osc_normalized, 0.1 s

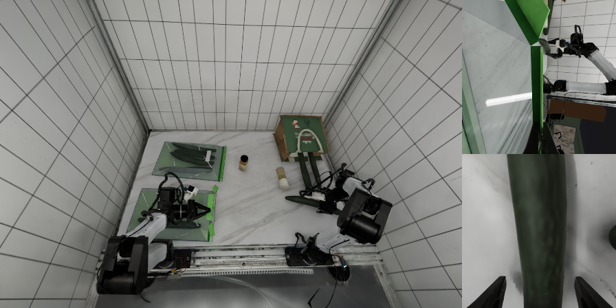R 223 -409 25, 6 16 -99, 94 -34 1, 69. L 170 135 101, 11 -97 -23, -1 -23 97, 1. Camera -137 67 909, 61 -4 -79, -2 -100 3

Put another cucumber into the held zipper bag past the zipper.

[-0.003, 0.002, -0.002, 0.000, 0.000, 0.000, 0.37, 0.000, 0.000, 0.000, 0.000, 0.000, 0.000, 1.00]
